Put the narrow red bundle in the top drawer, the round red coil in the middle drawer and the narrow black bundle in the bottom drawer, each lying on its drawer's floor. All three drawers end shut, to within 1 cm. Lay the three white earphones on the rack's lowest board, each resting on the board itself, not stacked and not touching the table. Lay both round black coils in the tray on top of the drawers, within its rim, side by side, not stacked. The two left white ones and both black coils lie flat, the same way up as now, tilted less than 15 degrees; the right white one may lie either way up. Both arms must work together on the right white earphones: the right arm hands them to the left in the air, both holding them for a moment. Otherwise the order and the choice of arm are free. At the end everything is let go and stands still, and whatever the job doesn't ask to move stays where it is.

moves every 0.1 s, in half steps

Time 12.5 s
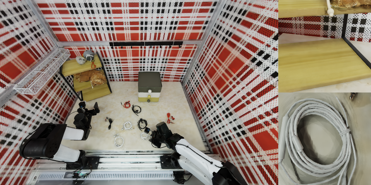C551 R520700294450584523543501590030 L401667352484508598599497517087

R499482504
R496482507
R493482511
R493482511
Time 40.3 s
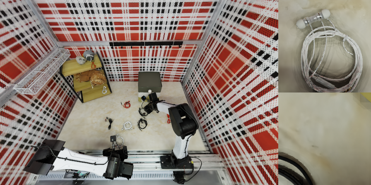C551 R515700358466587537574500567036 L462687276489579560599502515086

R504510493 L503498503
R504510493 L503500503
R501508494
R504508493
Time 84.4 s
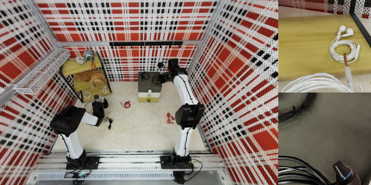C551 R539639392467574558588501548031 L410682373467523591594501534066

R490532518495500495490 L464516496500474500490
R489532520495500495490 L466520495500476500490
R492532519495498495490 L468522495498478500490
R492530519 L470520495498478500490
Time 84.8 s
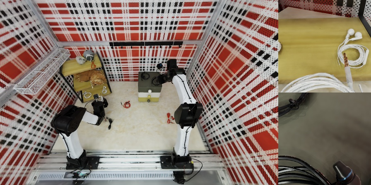C551 R539642392468576556588501548031 L408682374462523590592501539066

R492524519 L473518494500482500490
R492518517 L475520492500484500490
R490518516 L477522491498486502490
R490518516 L477518491500486500490
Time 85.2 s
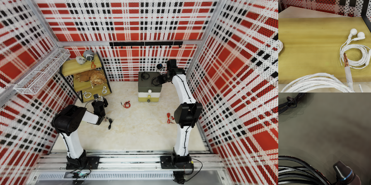C551 R539643393469577556588501548031 L407683374461523589592501540066

R490518516 L477516491500486500490
R492518517 L481512492500488500490
R492514517 L485504495502490500490
R495504513 L490498498504494499490
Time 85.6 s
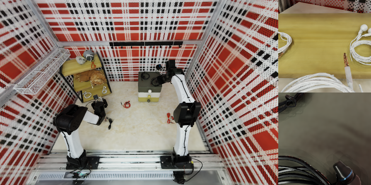C551 R538645394469578555588501548031 L405685373456524587589502545066

R498500510 L494498499
R499500506
R499500504
R499500504
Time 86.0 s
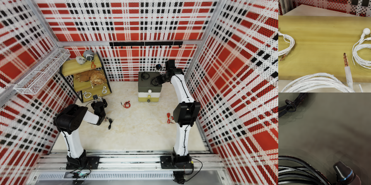C551 R538645394469577556587500549031 L405684373455523587589501546066

R500502502
hold
hold
hold
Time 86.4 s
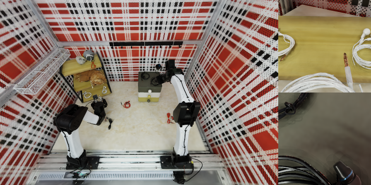C551 R537645395469577556587500549031 L405684373455522587589501546066

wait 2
R500502498498500500514
R500502498498502500512
R500502498498500500510
hold
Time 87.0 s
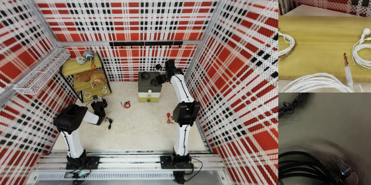C551 R538645395469577556587500549042 L405684373455523587589501546066

R501498496
R501496496
R501496496 L494500517502494502490
R501494496 L488498534503488503490
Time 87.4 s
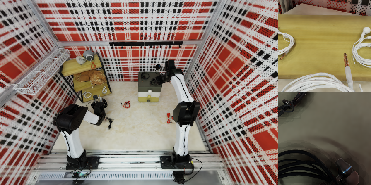C551 R538646395469577555587500549042 L405685373455523586589501546066

R500496498 L476494562507480506490
R500496498 L466490577511472507490
R500496500 L468492559506476508490
R503482497 L465506547504478509490
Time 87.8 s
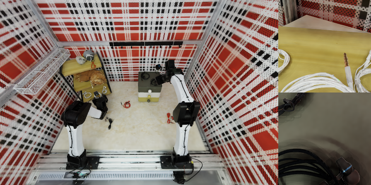C551 R538645395469577555587500549042 L401685385447517583584499554066

R504468493 L463518545504482511490
R504474493 L469514538504486509490
R506472491503500505500 L470514534506490510490
R507478489505500507500 L475506529508494508490
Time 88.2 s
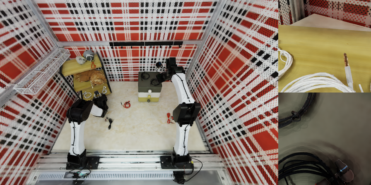C551 R537640394469576557587499549042 L396690390442515580581502559066

R507472489506500508500 L478500532511496507490
R503462488512500511500 L479498530509496506490
R506446491520502511500 L485492531507498506490
R508438494524502512500 L489490532507500504490
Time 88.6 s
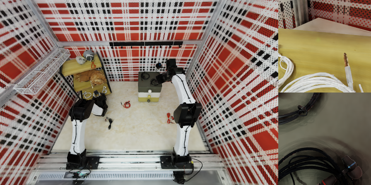C551 R537640393466575557586501550042 L393692394439512579579501561066

R507436497524502512500 L492490527505502503490
R506442501520504511500 L493494523
R506454501516504510500 L493496523
R506460499514504509500 L492494525
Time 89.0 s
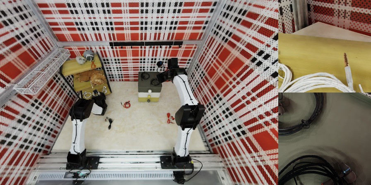C551 R537636393464570562586500551042 L391692396439510579579500561066

R507462495512504509500 L492496525
R509462496512504509500 L496496518
R509460496510504508500 L501500515
R507464495508504508500 L504502509
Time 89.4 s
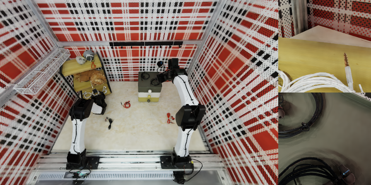C551 R537636393463568563586500550042 L389691398439509579579499561066

R507468495509504506500 L504502509
R507466495509504506500 L504502509
R508468494509504506500 L504502509
R507470495507502506500 L505502507
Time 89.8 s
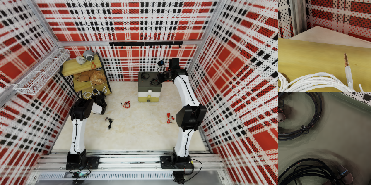C551 R537633393463566565587500549042 L390691399440509579580500560066

R505480497505502503500 L503502505
R500494500 L502502502
hold
R498506500
